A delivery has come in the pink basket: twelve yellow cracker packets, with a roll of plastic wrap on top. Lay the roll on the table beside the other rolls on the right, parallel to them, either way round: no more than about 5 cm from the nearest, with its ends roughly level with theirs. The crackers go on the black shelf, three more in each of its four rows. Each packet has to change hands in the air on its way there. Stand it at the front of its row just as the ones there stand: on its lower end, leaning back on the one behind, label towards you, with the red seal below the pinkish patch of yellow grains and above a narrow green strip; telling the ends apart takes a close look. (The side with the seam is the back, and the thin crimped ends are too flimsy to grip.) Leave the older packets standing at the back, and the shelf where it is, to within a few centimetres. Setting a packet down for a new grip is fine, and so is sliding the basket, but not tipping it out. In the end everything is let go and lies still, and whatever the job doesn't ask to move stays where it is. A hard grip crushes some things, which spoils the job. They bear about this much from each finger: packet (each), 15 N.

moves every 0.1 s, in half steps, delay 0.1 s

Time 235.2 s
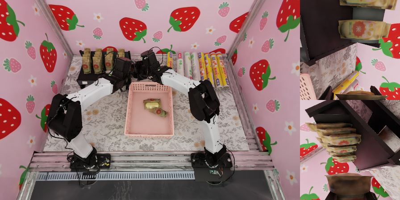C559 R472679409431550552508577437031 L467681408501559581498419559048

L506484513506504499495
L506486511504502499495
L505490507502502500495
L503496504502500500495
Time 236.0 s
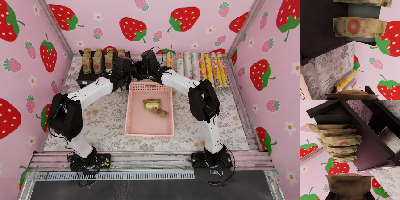C559 R472679409431550553508577437031 L467680409503558582498418558035

hold
hold
hold
R500500498500498500529
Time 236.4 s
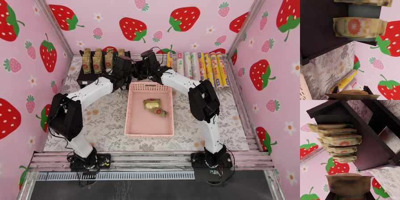C559 R472679409431550553508577437031 L468680409503558582499418558032

R500500498500498500529
R498498498500498500516
R498496500
R498496502
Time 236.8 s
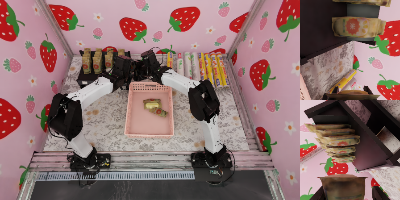C559 R472680409431551552509577436060 L468679409503557582498418557032

R498494502
R518492500 L486504500
R540490497 L474504501500502502500
R559490488508490499500 L462506505499508506500
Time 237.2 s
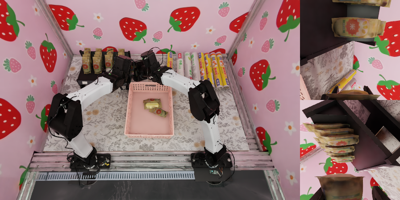C559 R472681408431551551510576436060 L467679410503558582499418558032

R577480486516482496500 L454504506497510510500
R565480485523472493500 L456498506498516516500
R540478485533462492500 L474498499494522519500
R519476479537454491495 L489496493493530523500
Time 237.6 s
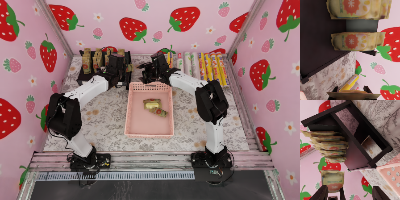C559 R484684406430554547518577439060 L460681412503559581505419559032

R515480476539450491495 L491494493491532525500
R515480474541448490495 L489490495491532525500
R519480477541448490500 L490492497492534527500
R523480477541450488500 L489498495490534528500
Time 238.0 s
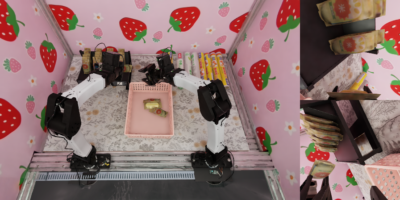C559 R487686403423552537535583457054 L457680413507562578521422559032

R523484473539448487500 L489506493488534530500
R522490469537448487500 L489510493486534530500
R522490469537448487500 L489516495484534530500
R523488473537448487500 L489520495484534530500
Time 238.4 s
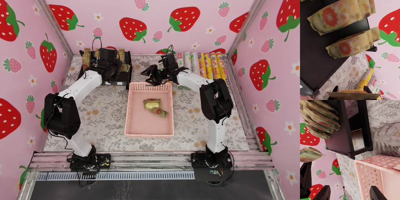C559 R492688400420553526549585480054 L454677414510564576540427556032

R523488475537448487500 L487520496482534531500
R521488477537448487500 L489520493482534531500
R523500475535448487500 L487518494484534530500
R523512473532448486500 L487520492484534530500
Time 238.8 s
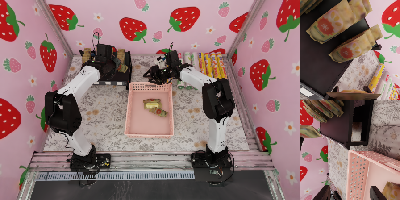C559 R496686396418556516557581512054 L451677416512570571559438551032

R525524473530448484500 L487522492484532530500
R527530472528450482500 L487520494482532529500
R526530470526450482500 L487518494482532529500
R528528470526450482500 L487518492482532529500
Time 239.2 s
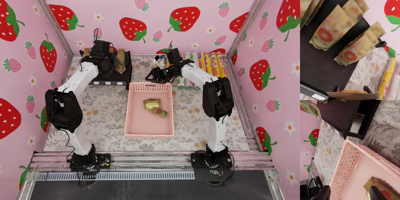C559 R500689394421561506558572538054 L449677418511574566574449544032

R528526470526448484500 L485520490484532530500
R530526470524448483500 L485522490482534531500
R530528470524450483500 L485522490482534531500
R532530469524450483500 L485520492482532529500
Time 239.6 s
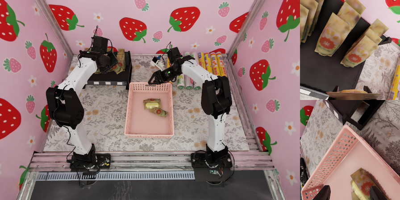C559 R504690391425566498552561560054 L446676418510578562585460536032

R534532471524452481500 L485520490482532529500
R537532473525452478500 L485520490482532529500
R537532475525454478500 L483520490482532529500
R539532475525454478500 L482520488482532529500
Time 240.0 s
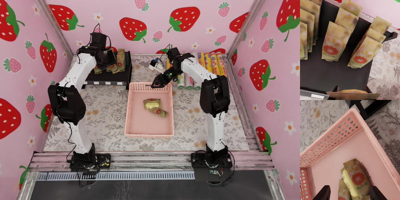C559 R508693388431572492539546579054 L443676420508581557593474524032

R537532475525454476500 L482520488482532529500
R537532475525454476500 L482520488482530529500
R537530475525452476500 L481520490482530531500
R537528475523454479500 L477526497484526528500
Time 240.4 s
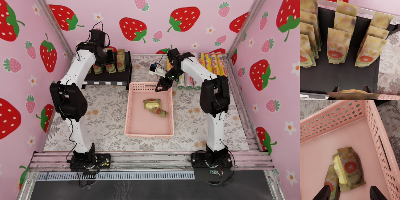C559 R512696387440580490524529593054 L441676421506585553599487510032

R535526473523454479500 L474534501483524526500
R531530474520460481500 L472542504485518520500
R525532473514468484500 L476544505486512514500
R521528475508476487500 L482540504489508510500
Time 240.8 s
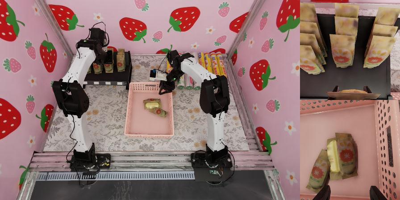C559 R517701385451586489504515599054 L437679424502587549600498499032

R514514484509484491500 L488528502493504507500
R509508489505488493500 L492520501495502505500
R506506487503492496500 L494518501
R504506487502496498500 L494518503
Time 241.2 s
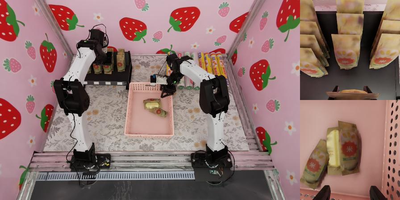C559 R518704384454588489497511599054 L436682424501588547600500497032

R506512487499496496500 L493520505
R504508487 L493520507
R503500492 L495516505
R502500488 L497512504
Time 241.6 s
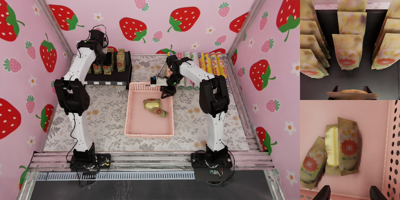C559 R519707384455589489495510599054 L435683425501589546600501496032

R502498488 L498510502
R504498485 L498510502
R504498485 L498510502
R504498485 L498510500
R502496488 L498510500
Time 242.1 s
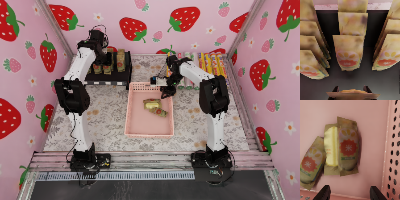C559 R519707384455589489495509599054 L435684425501589546600501496032

R503494490 L500506500
R503494492
R503494494
R502494498
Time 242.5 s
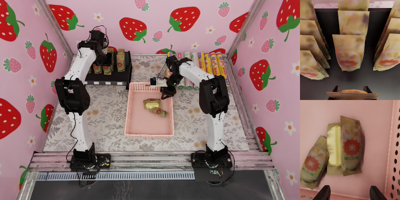C559 R519707383456589488495511599054 L435684425500589546600501497032

hold
hold
hold
hold
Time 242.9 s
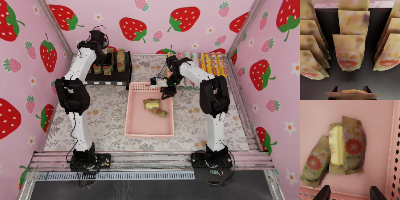C559 R519706383456589488495511599054 L435684425500589546600501497032

R496506501 L500500502
R492510501 L501502506
R490516501 L501504508
R488520500502500502500 L501508508
R488524502 L499508506
R488524502 L499506506
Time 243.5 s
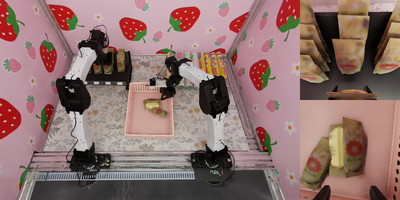C559 R518708382456589488495511599054 L435685427500589546600501497032

R485520506 L499506506
R485522506 L499506504
R486524504 L499508504
R488528504 L499508504
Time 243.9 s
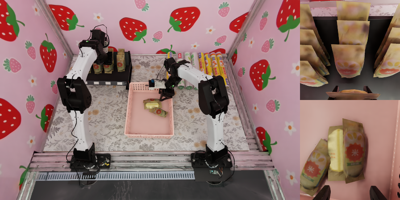C559 R517709382456589488494510599054 L435685429500588547600501497032

R488530504 L499508504
R486532504500498500500 L498508502
R488532502 L498508500
R490536501 L498510498
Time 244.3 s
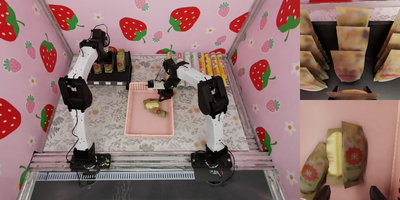C559 R515710382455589489494509599054 L436686430500588547600501497032

R492542499 L498512498
R490544499 L498514500
R490548499 L498516502
R488550500 L496516503
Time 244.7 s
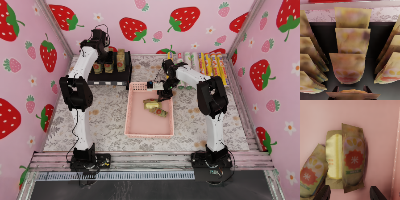C559 R514711381455589490493508599054 L436687431500588547600501497032

R490552499 L498514500
R490552499 L498512498
R490552499 L498512498
R492550499 L498514498
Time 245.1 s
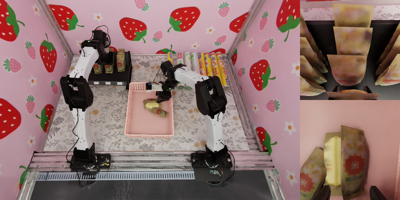C559 R512714381455589490493508599054 L436689432500589546600502497032

R494544499496502499495 L497516496
R496540501496502497495 L497514494
R498536500496502497495 L497512494
R498534500496500499495 L497510494
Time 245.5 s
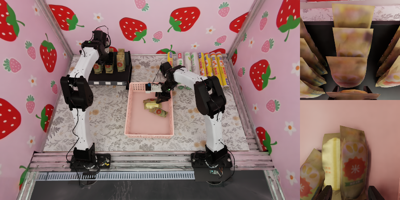C559 R512716381455589490494508599049 L436689432500588547600501497032

R498534500496500499495 L497510494
R498534500496500499495 L497506494
R500530498496500499495
R500518498498500498495 L500496498
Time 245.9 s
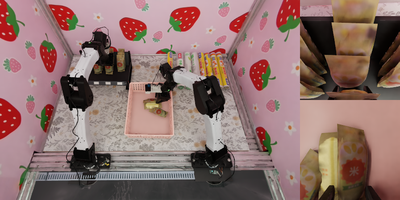C559 R512719381455589489494509599041 L435691431500589545600502497032

R500506498498500500495 L500496498
R500506498498500498495 L500494500
R500506498498500498495 L500492500
R500504498500500500495 L500490500
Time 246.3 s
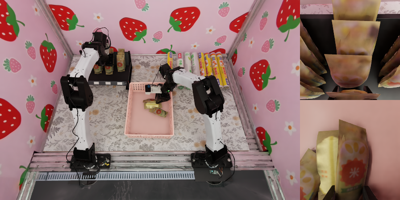C559 R512719381456589489494510599035 L435692431500589545600502497032

R500502500500500500495 L502490500
L502492500
L502492500
L500492500
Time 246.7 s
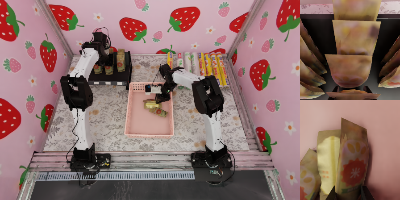C559 R512719380456589488494510599030 L435692431500589545600502497032

L500492500
L500492500500500500521
R500500500 L500500500500500500521
L500500500500500500511
hold
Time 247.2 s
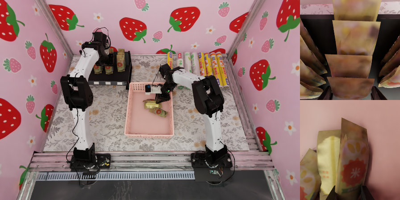C559 R512719380456589488494510599030 L435692431500589545600502497052

hold
R492484499
R486468500
R480456501
R476446503
R484452504
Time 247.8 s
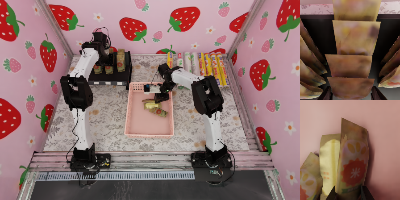C559 R510718380456589488494510599030 L435692431500589545600502497052

R494464503
R500472502
R500474502
R501474504
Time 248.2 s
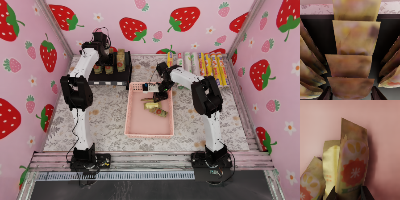C559 R508716380456589488494510599030 L435692431500589545600502497052

R499474504
R499474504
R499478504
R500484502
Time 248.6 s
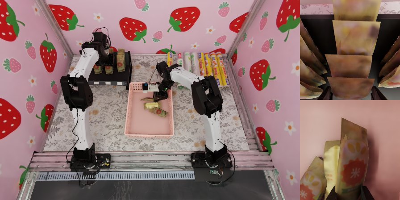C559 R508715380457589488494511599030 L435692431500589545600502497052

R500486502
R499486504
R498486502
R499486504
R498488502
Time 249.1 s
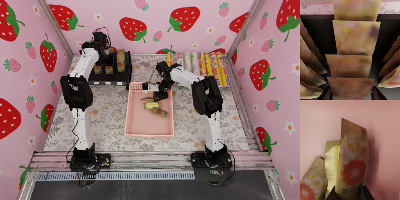C559 R508714380457589488494511599030 L435692431500589545600502497052

R498492502
R498496500
hold
hold
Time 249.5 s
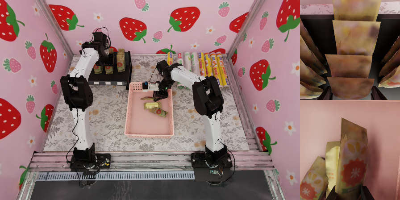C559 R508713381456589489494510599030 L435692431500589545600502497052

hold
R506484501
R512466500500502500500
R528440500500506500500
R542420500502510500500
R572410496502518500500
R593408490502524498500
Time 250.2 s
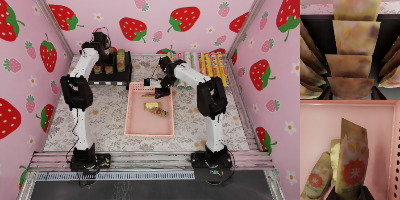C559 R513701381454589493498507600030 L435692431500589545600502497052

R598430479499526496500
R597458469495526493500
R588482466493524491500
R563502473491518491500
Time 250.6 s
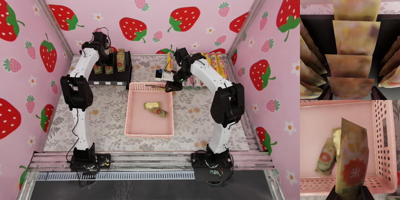C559 R528687379453588503512503599030 L435692431500589545600502497052

R565512473493520493500
R570520468495522493500
R586522462497526494500
R564514479501520494500
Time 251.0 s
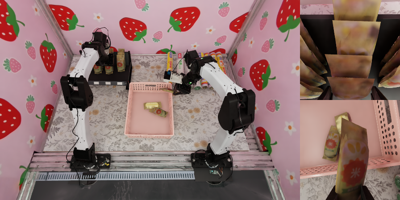C559 R539687373455589506523506597030 L435692431500589545600502497052

R556528482503520496500
R554546479503520496500
R566566465501524494500
R554548483503520494500
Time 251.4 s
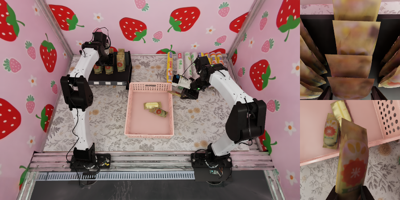C559 R546690368456589511532504595030 L435692431500589545600502497052

R545548490505518495500
R541560488505516495500
R549578475503520496500
R538560485503516496500
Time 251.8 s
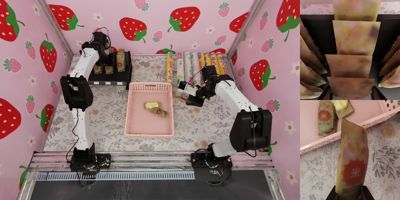C559 R554697363459590516541503591030 L435692431500589545600502497052

R527562494505512495500
R520572501508510497500
R518572496503510496500
R512568500501508496500
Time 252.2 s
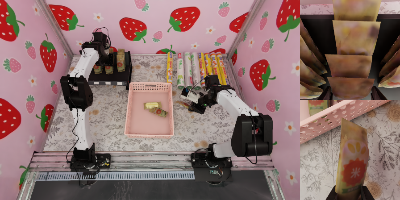C559 R558706359460590519547502588030 L435692431500589545600502497052

R506558511506506497500
R502560512506504497500
R501564506
R501550506
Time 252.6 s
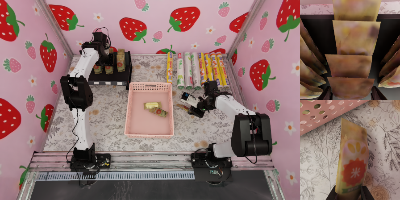C559 R558713358461589522549500587030 L435692431500589545600502497052

R503534506
R503524504497502496523
R504524497496500497523
R503526494494500497513
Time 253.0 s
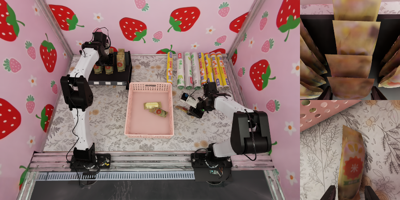C559 R558715360461589525550498587046 L435692431500589545600502497052

R503526494494500497500
R503522492494500497500
R501514494
R503488496500500500500
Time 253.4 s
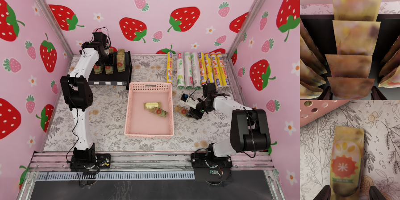C559 R559718359462590523550499587053 L435692431500589545600502497052

R505468495503500504500
R519456487508500513500
R526448484513500522500
R524456485516498526500
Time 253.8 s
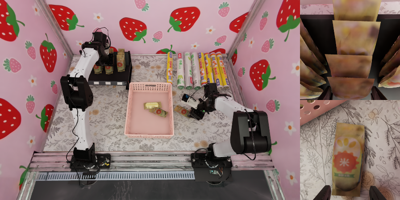C559 R561716359462589524552499586053 L435692431500589545600502497052

R509472479511492525500
R499484476509488523500
R495482480509488523500
R500480484511490521500
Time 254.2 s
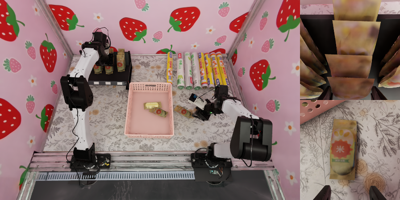C559 R566713357454584529553500585053 L435692431500589545600502497052

R498478486513492520500
R494480489510492517500
R491482491508492513500
R487482496507492509500
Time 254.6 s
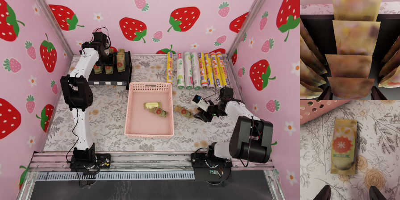C559 R567713356449580532552499585053 L435692431500589545600502497052

R489484495505494509500
R491484495503496508500
R491484495503498508500
R494486497503498506500
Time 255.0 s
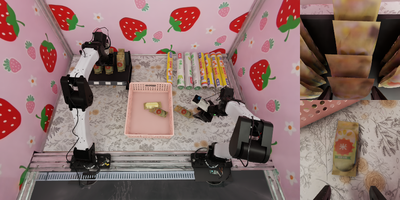C559 R566712356447579531550499586053 L435692431500589545600502497052

R496490499
R498496498
R498498500
hold
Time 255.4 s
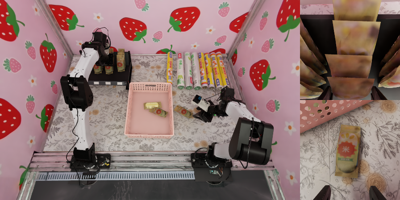C559 R566711355445577532550499587053 L435692431500589545600502497052

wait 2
R496502503502502500500
R492506503502504500500
R488512502500506500500
R484516500500508500500
R486516504500510500500
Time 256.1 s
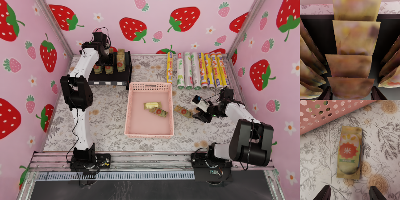C559 R564711355445577532550500586053 L435692431500589545600502497052

R489516506502512500500
R495512509502510498500
R497514510502508498500
R498514512501508496500
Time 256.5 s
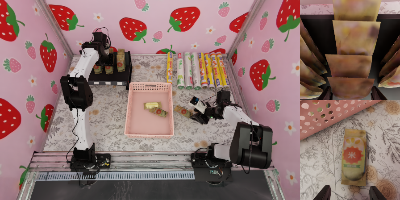C559 R561713354444576534553500585053 L435692431500589545600502497052

R495520511501508496500
R493522509499508496500
R495522511499510494500
R496522515501510494500
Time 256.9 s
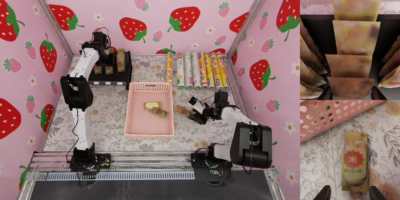C559 R559714354444575535554500584053 L435692431500589545600502497052

R498522512501510494500
R500524514501508494500
R500524516499508494500
R498526516499506494500
